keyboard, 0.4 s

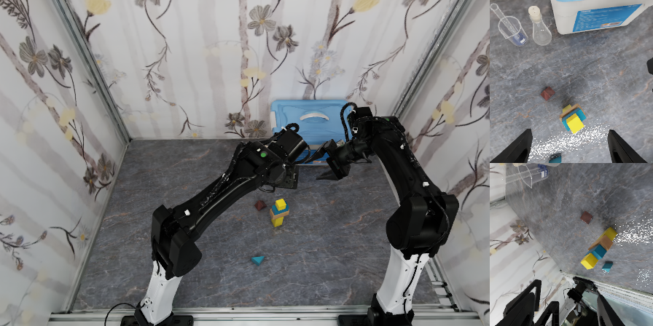R 214 661 520, -69 72 7, 58 60 -55, 58. L 100 659 484, 21 85 48, 97 -12 -22, 75. Camera 905, 0 77 63, 100 0 0

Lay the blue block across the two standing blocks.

L> d30 f30 s21 i5 q14 j4
